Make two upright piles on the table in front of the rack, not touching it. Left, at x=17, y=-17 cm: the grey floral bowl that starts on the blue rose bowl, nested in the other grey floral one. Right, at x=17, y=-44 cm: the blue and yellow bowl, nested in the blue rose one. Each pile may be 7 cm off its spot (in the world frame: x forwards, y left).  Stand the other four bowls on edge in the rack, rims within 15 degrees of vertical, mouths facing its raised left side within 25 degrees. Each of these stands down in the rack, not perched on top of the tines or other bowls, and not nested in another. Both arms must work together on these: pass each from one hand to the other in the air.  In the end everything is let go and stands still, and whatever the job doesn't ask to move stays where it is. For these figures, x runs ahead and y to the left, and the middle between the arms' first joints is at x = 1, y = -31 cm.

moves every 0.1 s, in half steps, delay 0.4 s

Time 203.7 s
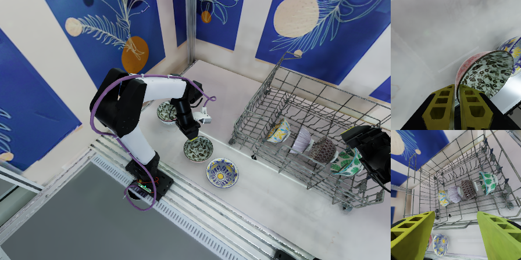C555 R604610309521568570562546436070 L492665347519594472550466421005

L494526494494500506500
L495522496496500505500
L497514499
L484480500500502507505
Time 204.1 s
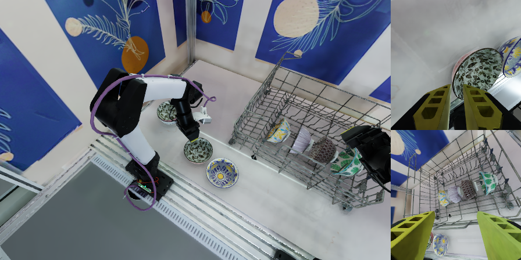C555 R604610309521568570562546436070 L492666347519594471550466421017

L469450500498506513505
L460434522512510516509
L455426549528514518506
L446434561537516518507
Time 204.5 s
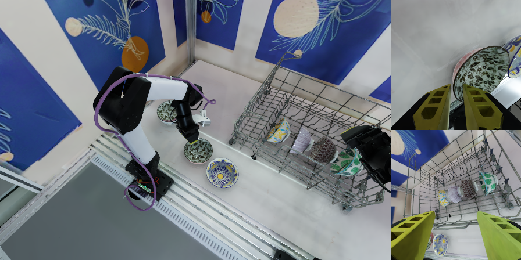C555 R604610309521568570562546436070 L492668346517594469551465421019

L441442564541516517500
L436450565543518521500
L438450564547520523500
L442448566550522524500
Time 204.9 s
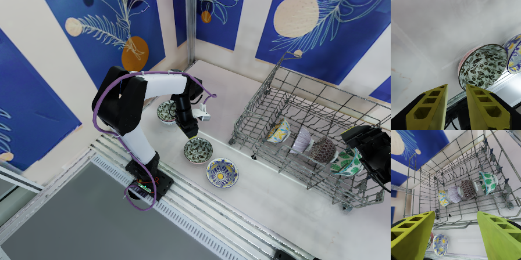C555 R604610309521568570562546436070 L488661352511597478549475416029

L446446568550520524500
L459452560541516517500
L467454560543514516505
L472456557543514513505
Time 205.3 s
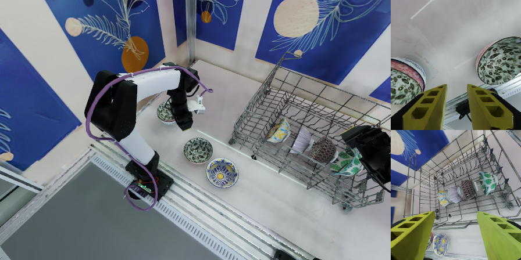C555 R604610309521568570562546436070 L481657360502600496543495410031

L472456554542514512500
L478462544534510510500
L477472535529508508500
L475478532524504509500
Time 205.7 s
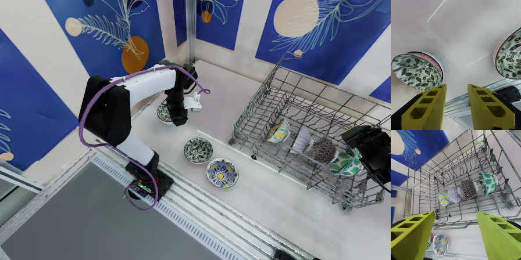C555 R604610309521568570562546436070 L476653365494599511536512408035

L474478530524504509500
L476474529524504509500
L476474529525504506500
L477474528523502507500
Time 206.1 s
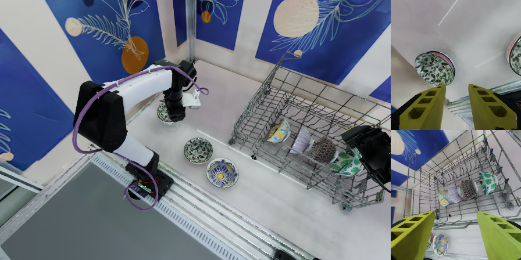C555 R604610309521568570562546436070 L474650369492597521531523408035

L481476526519502505500
L486478523517500504500
L488482519515500502500
L489482516515500502500
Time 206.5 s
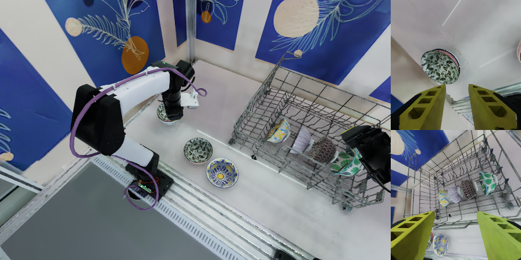C555 R604610309521568570562546436070 L472649371490596527529529409035

L491482515513500502500
L491480515513498502500
L492482514513498502500
L496486512508498502500
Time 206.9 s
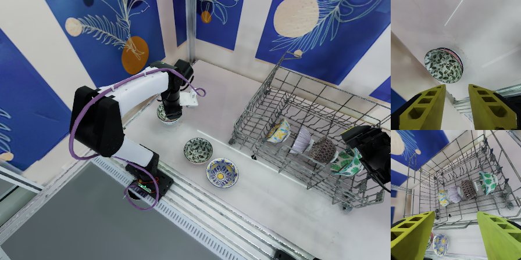C555 R604610309521568570562546436070 L471649372489595529528531409035

L498492508
L500496504
L502498503
hold
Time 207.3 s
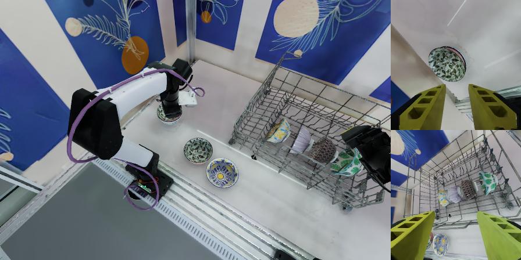C555 R604610309521568570562546436070 L470647373488594533528535411035

L504498502
hold
hold
hold
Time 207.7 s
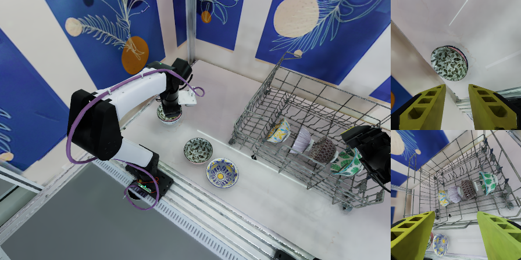C555 R604610309521568570562546436070 L470647373488593534528536411035

hold
hold
hold
hold
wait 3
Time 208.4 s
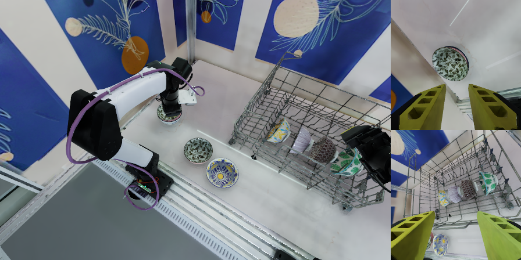C555 R604610309521568570562546436070 L470646374488593534528537411035

hold
L503520501507502489500
L504540502512502478500
L502560496513502476500
L502558492511502477500
L512538500511506479500
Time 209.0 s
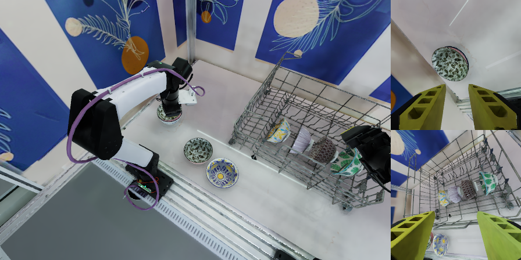C555 R604610309521568570562546436070 L470647374488593535528537411035

L515530505509506485500
L513526506507506489500
L510528501504506491500
L508528498500504493500
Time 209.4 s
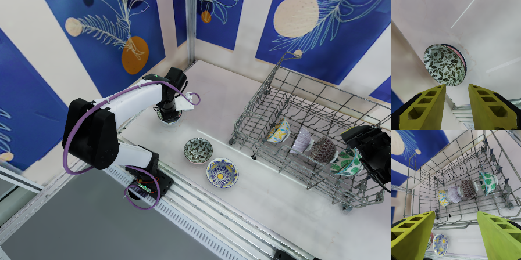C555 R604610309521568570562546436070 L468656372493592539532539414035

L507528496499504494500
L504530495499504494500
L503534493495504496500
L502536492493504497500
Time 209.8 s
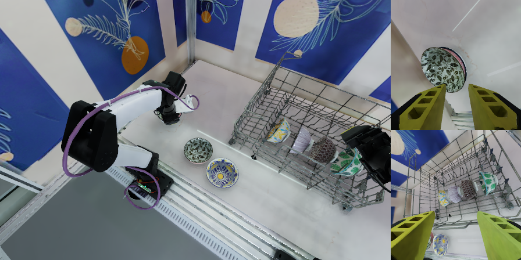C555 R604610309521568570562546436070 L469658374495591541533541415035

L503530493495504496500
L502524492495504496500
L502520492497504495500
L504518491495504496500
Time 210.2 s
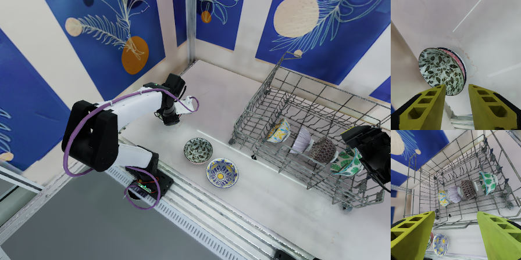C555 R604610309521568570562546436070 L469661374495591542533541415035

L504518491495504496500
L503518489495504496500
L503516489495504496500
L503510493
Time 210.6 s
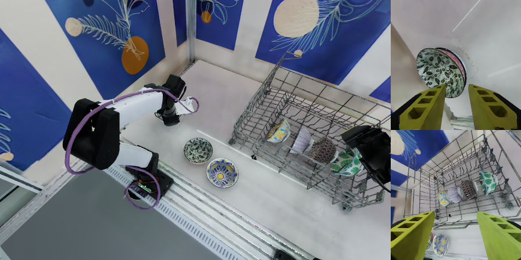C555 R604610309521568570562546436070 L468661375495591542533541415035

L503502498
hold
hold
hold
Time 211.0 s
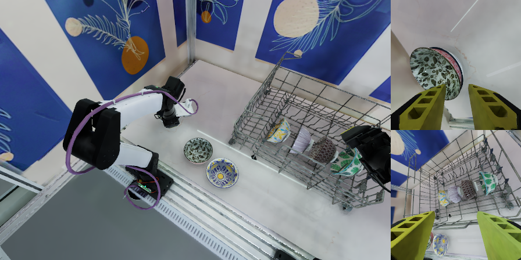C555 R604610309521568570562546436070 L469664373497592540532538413035

hold
L498502501500500500474
L498504501500500500474
L498504501500500500486
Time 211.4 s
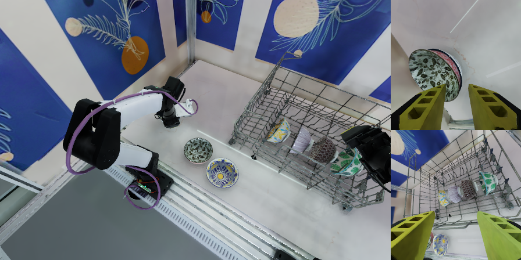C555 R604610309521568570562546436070 L469664373498592540532538413035

hold
L501500502500500500490
L501500502500500500490
hold
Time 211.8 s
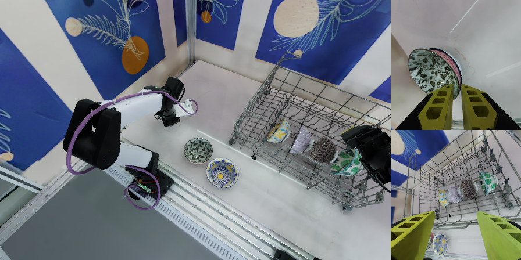C555 R604610309521568570562546436070 L469664373498592540532538413010

hold
hold
hold
hold
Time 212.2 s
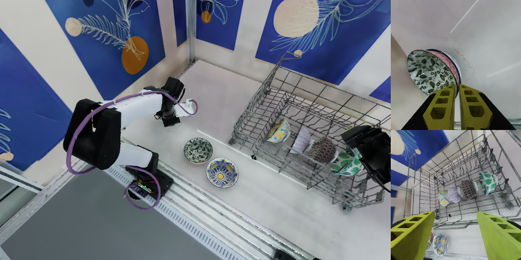C555 R604610309521568570562546436070 L469664373499592540532538413004

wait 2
L498492501
L497484502497500502497
L496474500
L492466498494500501497
L491454494494500501497
L492446491495500503497
L493436488495500503497
L494428487495500503497
L497416483
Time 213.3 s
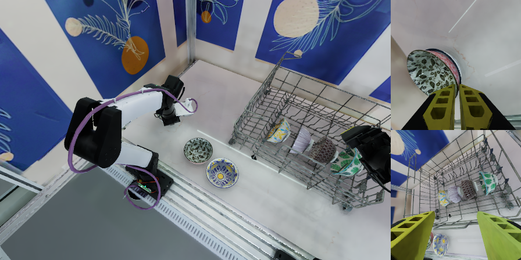C555 R604610309521568570562546436070 L468662373498593537532535412004

L499406479499498498497
L512416455504506495497
L522426433507512493497
L529438417510518489497
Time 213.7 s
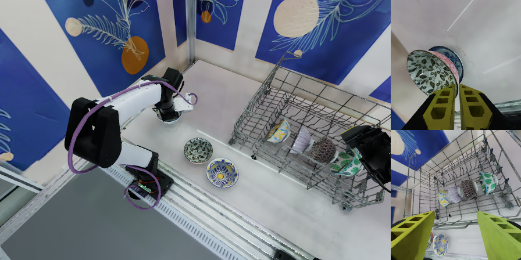C555 R604610309521568570562546436070 L468654373497594534532533411004

L533444416510518489497
L536448421507518489497
L535452427505516490497
L534450432508512490497
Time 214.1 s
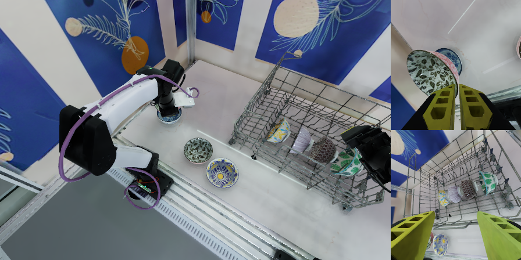C555 R604610309521568570562546436070 L472644366502593536526535410004

L535446434512510488497
L535444434512510488497
L516452457511502491497
L512456458512498493497
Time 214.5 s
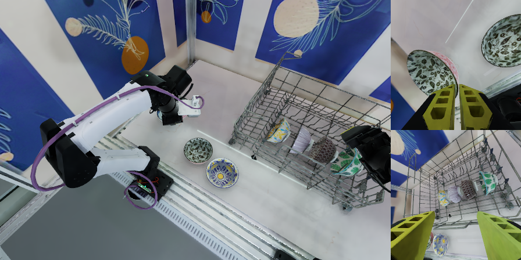C555 R604610309521568570562546436070 L479640354512593536514534407004

L511460453512498493497
L520458441514504492497
L520478445511500498497
L518502454510494508497
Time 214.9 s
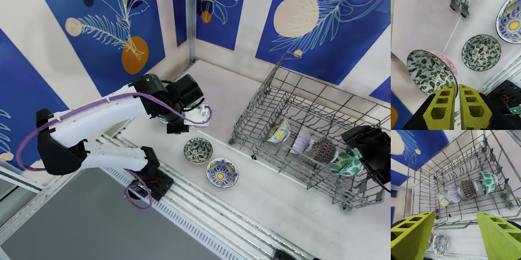C555 R604610309521568570562546436070 L487636343519592535505534406004

L516518462511492514497
L512516474510490513497
L506516487512488512497
L500514496512488509497
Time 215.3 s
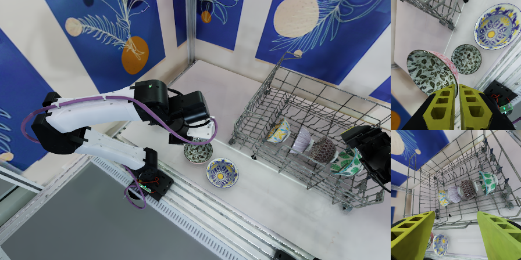C555 R604610309521568570562546436070 L493635330524592532493535407004

L498516501513492511497
L496516500512494512497
L494514506512496509497
L494510506511496507497
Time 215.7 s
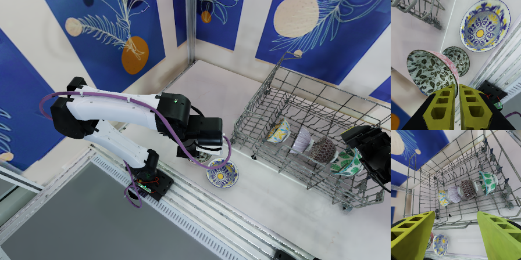C555 R604610309521568570562546436070 L496640323514594532490534406004

L496508505511498507497
L496508505511498507497
L498508504511498507497
L496508505510498505497
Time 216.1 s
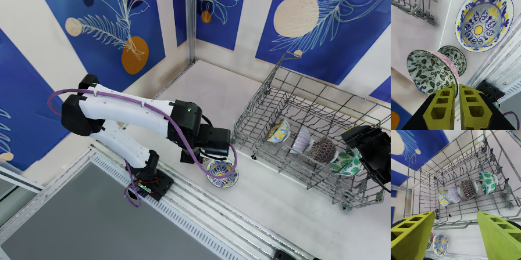C555 R604610309521568570562546436070 L497644321508594533489533406004

L493502507509498504497
L491498508510498501497
L490494511510498501497
L490494511510500501497
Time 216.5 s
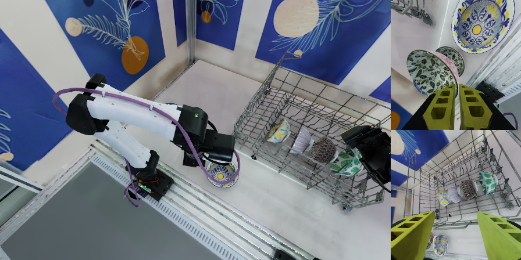C555 R604610309521568570562546436070 L498646320505594533488533407004

L488494512510500501497
L488494512510500501497
L488494512510498501497
L491494512508498502497
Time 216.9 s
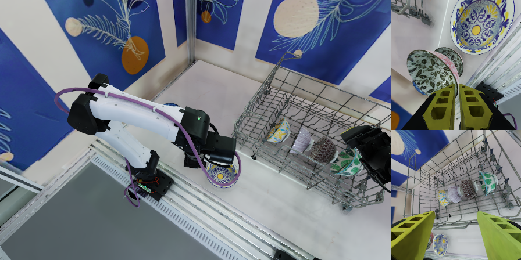C555 R604610309521568570562546436070 L499647320505594533488533407004

L490494511507498503497
L491494508
L489496505
L492496502
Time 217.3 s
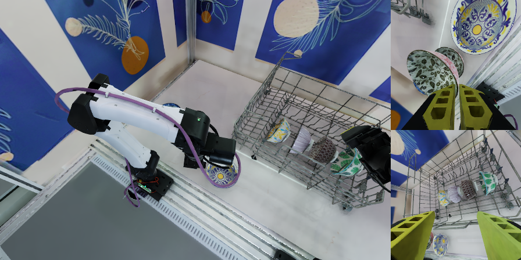C555 R604610309521568570562546436070 L498647320505593535488536407004

L496498500
hold
hold
hold
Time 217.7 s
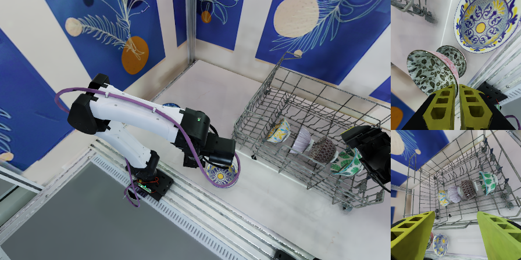C555 R604610309521568570562546436070 L497647321504593537488538408004

hold
L508520502500502496497
L512542504499502494497
L517560504498502492497
L527566502497502488497
L531560500497502488497
L528560499498502489497
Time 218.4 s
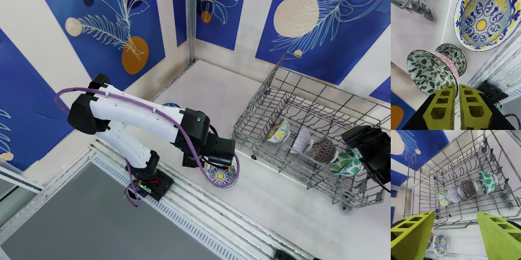C555 R604610309521568570562546436070 L496648322502593538488538408004

L522548501498502492497
L517538501
L517528501498502497497
L514526501
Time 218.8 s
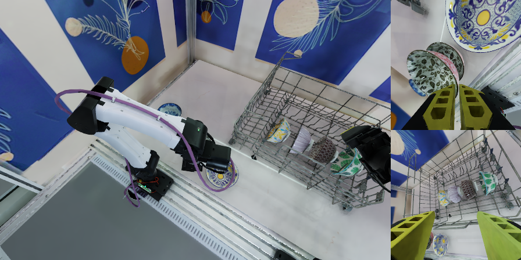C555 R604610309521568570562546436070 L496658322503593538488538408004

L510522501500502500497
L508520502
L508516502500504500515
L507514500500504500515
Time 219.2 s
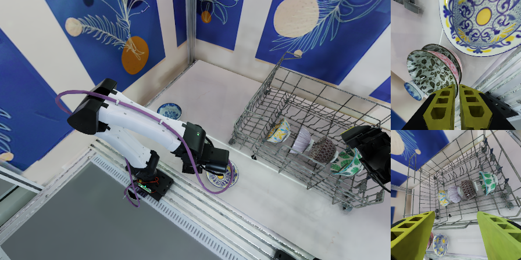C555 R604610309521568570562546436070 L496661322504593538489538408004

L507514500498502501512
L506516499
L507516496
L505516497
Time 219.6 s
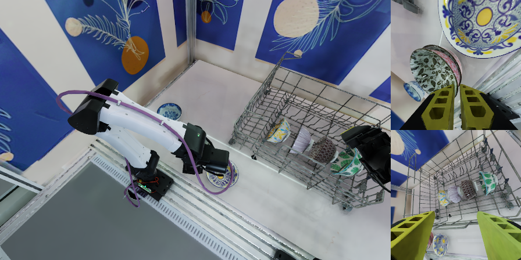C555 R604610309521568570562546436070 L496662323504592539489539409017

L488486491496502509500
L468454487499502517500
L468428501495498510511
L472412515492492502511
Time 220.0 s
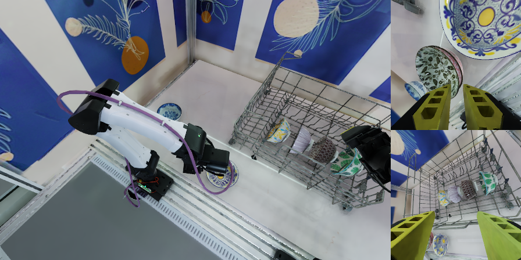C555 R604610309521568570562546436070 L497663323504592539488539409017

L466428544490488499508
L459446563488488500500
L459466560489492505500
L462474556488496503500
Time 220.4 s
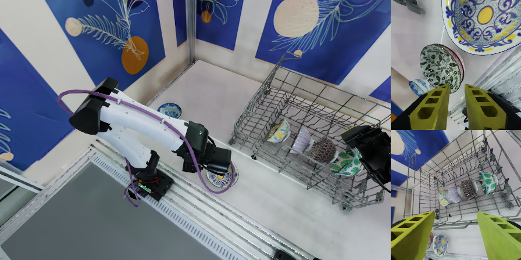C555 R604610309521568570562546436070 L496656324502592539489539409028

L466478556488500500500
L468478562489498497500
L485482537491504494500
L495482541492506491500
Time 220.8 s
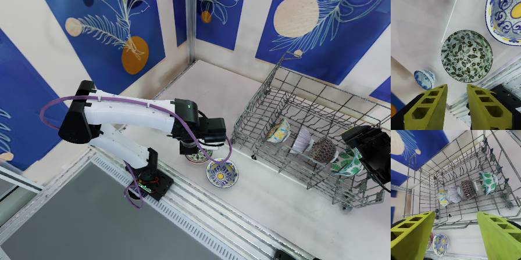C555 R604610309521568570562546436070 L490650337498593538500538407030

L497480549494506487500
L491478569496498486500
L504476552498504485500
L507478554500504484500
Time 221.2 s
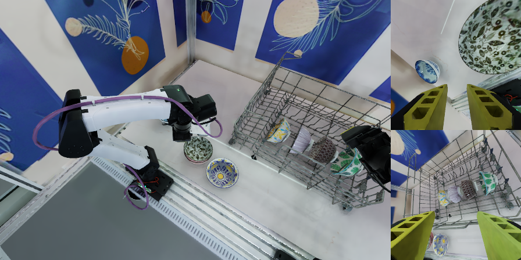C555 R604610309521568570562546436070 L483650346492594534504534406030

L502482560498500485500
L493482572498492485500
L499480564501494486500
L505488553501496486508
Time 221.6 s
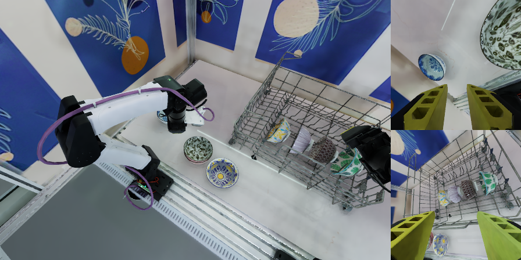C555 R604610309521568570562546436070 L477649356491594532510533406030

L507496542501496486508
L505500539499494487500
L509498534501494486500
L513496532502496485500
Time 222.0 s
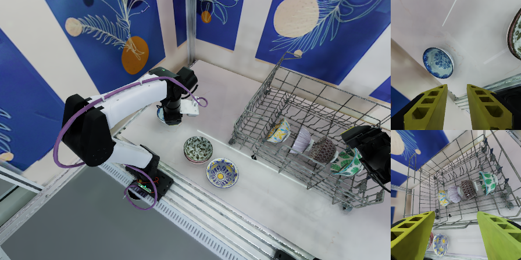C555 R604610309521568570562546436070 L471649365488595530518532407033

L515492528503496486500
L517492527503498486500
L516492526502498487500
L514492527503496486500
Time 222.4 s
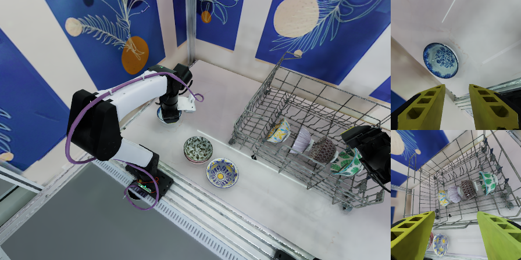C555 R604610309521568570562546436070 L468651369486595527524529407037

L514490527503496486500
L518488522503498486500
L522486517503500486500
L524484516504502488500
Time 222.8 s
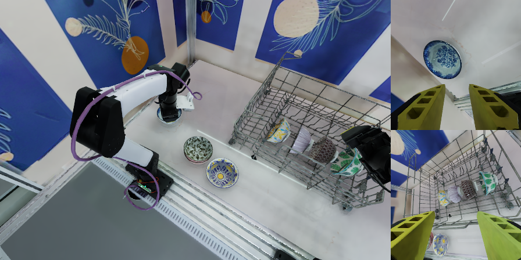C555 R604610309521568570562546436070 L466652371485596525526529408037

L526484515504502488500
L524484516504502488500
L523484514504502488500
L521488511504502488500
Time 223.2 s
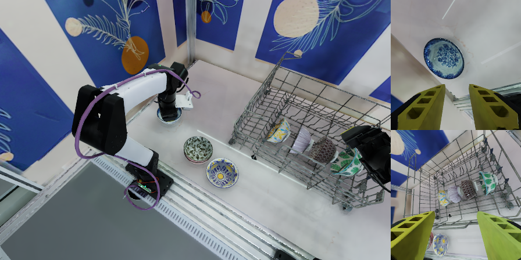C555 R604610309521568570562546436070 L466653372485596525528528408037

L515494505502502492500
L508498502
L503496501
hold
hold
